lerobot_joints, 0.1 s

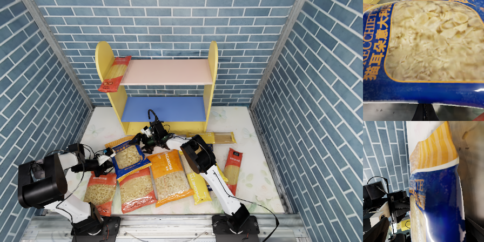R joints 41 147 106 7 -52 61, 379 190 51, -12 93 -35, 4 -35 -94, 92. L joints 23 94 40 -28 42 78, 279 304 31, 35 -58 -74, -85 -53 2, 0. Camera -123 -65 881, 64 -1 -77, -1 -100 0
{"right_j1.pos": 40.5, "right_j2.pos": 147.0, "right_j3.pos": 105.6, "right_j4.pos": 6.6, "right_j5.pos": -52.0, "right_j6.pos": 60.8, "right_grip.pos": 100, "left_j1.pos": 23.4, "left_j2.pos": 94.1, "left_j3.pos": 40.1, "left_j4.pos": -28.4, "left_j5.pos": 42.4, "left_j6.pos": 77.8, "left_grip.pos": 0}

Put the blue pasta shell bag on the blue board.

{"right_j1.pos": 43.0, "right_j2.pos": 149.1, "right_j3.pos": 110.0, "right_j4.pos": 0.4, "right_j5.pos": -54.6, "right_j6.pos": 57.7, "right_grip.pos": 100, "left_j1.pos": 20.1, "left_j2.pos": 95.3, "left_j3.pos": 39.6, "left_j4.pos": -23.9, "left_j5.pos": 42.6, "left_j6.pos": 73.3, "left_grip.pos": 0}
